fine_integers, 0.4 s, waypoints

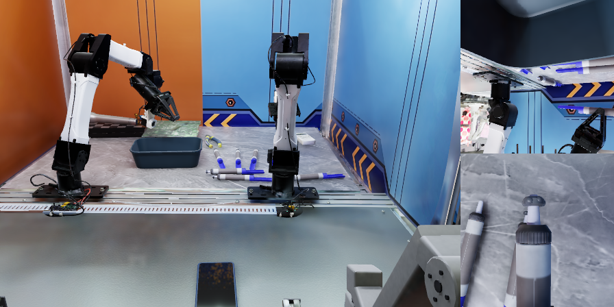R 308 -331 126, 45 4 -89, 10 -99 0, 18. L 292 46 167, -32 -71 -63, 92 -40 -1, 24. Camera -976 -165 491, 94 1 -34, 1 -100 0
30787,-33124,12608,-30335,-1573,-7169,1840,29197,4553,16682,20752,13632,-9934,2366

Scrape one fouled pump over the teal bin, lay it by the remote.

29057,-25719,12666,-29001,-5089,-7914,0,29202,4551,16691,20753,13661,-9917,0
